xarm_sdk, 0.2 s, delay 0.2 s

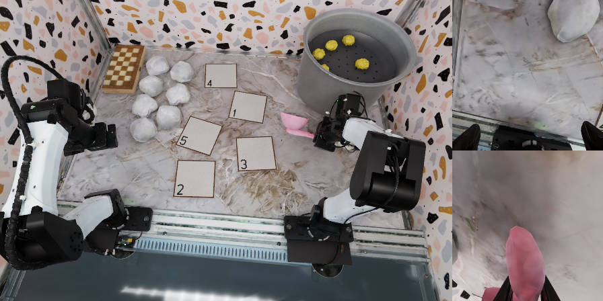R 309 -329 43, 40 10 -91, -89 28 -36, 25. L 173 347 170, 24 6 -97, 25 -97 0, 91. Camera -169 -36 844, 45 2 -89, 5 -100 0
right.set_servo_cartesian([309.4, -328.7, 42.7, -158.7, 11.6, -103.2])
right.set_gripper_position(226)
left.set_servo_cartesian([172.7, 347.3, 170.1, -179.8, -14.1, 14.2])
left.set_gripper_position(838)

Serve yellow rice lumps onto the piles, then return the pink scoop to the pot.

right.set_servo_cartesian([314.0, -329.9, 54.8, -157.4, 11.9, -102.5])
right.set_gripper_position(0)
left.set_servo_cartesian([172.6, 347.3, 170.1, -179.8, -14.1, 14.2])
left.set_gripper_position(849)
